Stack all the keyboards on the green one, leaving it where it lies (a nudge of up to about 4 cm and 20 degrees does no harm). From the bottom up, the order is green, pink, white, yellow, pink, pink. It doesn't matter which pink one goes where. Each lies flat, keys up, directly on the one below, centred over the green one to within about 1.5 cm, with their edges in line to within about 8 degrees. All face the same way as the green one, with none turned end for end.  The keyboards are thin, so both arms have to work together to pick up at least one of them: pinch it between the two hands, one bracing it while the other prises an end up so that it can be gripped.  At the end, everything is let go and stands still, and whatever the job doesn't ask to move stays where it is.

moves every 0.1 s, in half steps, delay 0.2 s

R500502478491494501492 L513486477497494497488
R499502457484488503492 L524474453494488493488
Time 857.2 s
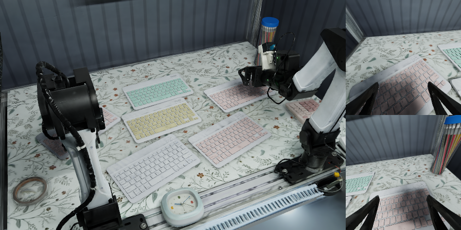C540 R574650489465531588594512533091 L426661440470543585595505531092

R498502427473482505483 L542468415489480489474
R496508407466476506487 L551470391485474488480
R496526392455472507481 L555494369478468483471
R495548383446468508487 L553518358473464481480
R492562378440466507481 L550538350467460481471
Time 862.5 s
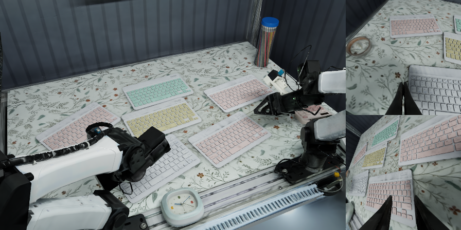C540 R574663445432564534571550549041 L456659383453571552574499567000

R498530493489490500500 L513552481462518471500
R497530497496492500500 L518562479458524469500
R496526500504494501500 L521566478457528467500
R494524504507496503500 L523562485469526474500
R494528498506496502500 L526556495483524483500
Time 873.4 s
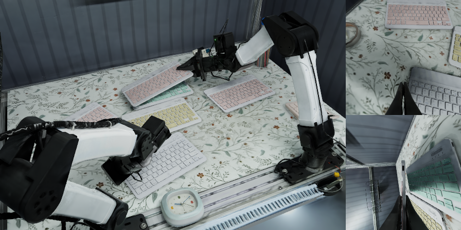C540 R507656497406530517530595496006 L459666389454578543566498575000

R483434539533514514495 L496506492
R484438537533512514495 L496506492
R485440535532512512495 L496504494
R486444531529510513495
R490452526526508512495
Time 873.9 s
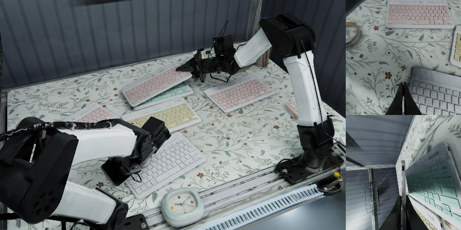C540 R506654499406527521528596500006 L458666388453578542566499575000

R495462519520506510495
R497470514514504507495
R497478507511502506495
R497484503507500505495
R498490499
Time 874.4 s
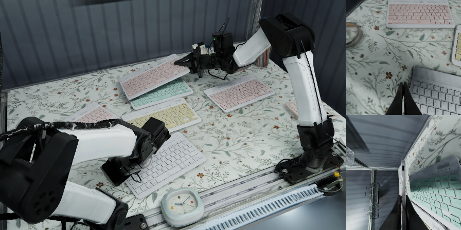C540 R505649502406522526525597508006 L458666388453578542566500575000

R499496497
hold
hold
hold
R512516507500490500495
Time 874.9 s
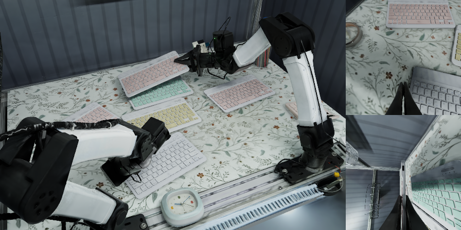C540 R505648502406520526523597509006 L458666388453578542566500575000

R523532517501480503495
R522552517501482503495
R522574510500488500495
R516574497499494497495
R507560492501494498495
R505542491
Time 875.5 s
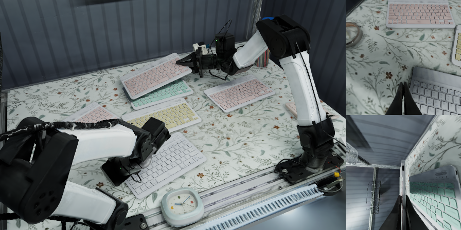C540 R507655505404518521521597510006 L458666388453578542566500575000

R505538491
R507536492
R507534492
R507534492
R509534493
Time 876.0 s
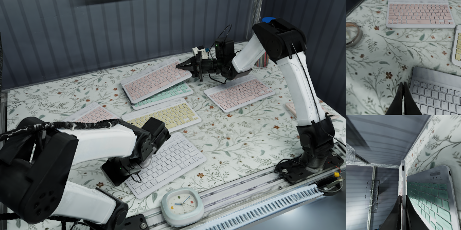C540 R507656505403517520519597512006 L458666388453578542566500575000

R507536492500498489514
R507534492501498485513
R507538494506500472522
R508544495508502462512
R508548496513502454512
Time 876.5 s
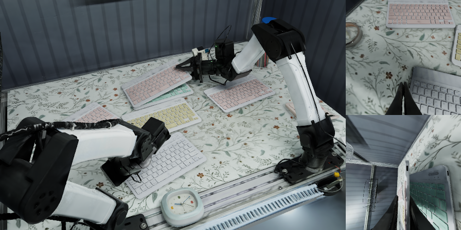C540 R507659504404519519522596516023 L458666388453578542566500575000

R504542500518502451506
R509528503522502453500
R517520506521502455500
R536510513517502461500
R554506520512502468500
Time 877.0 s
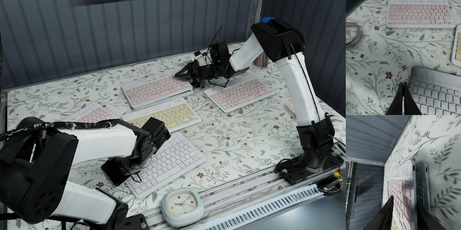C540 R507669504411540521544586524035 L458666388453578542566500575000

R569502526508502473500
R581496528505504474500
R569462494502500473500
R542428450499494470500
R521416399497488469500
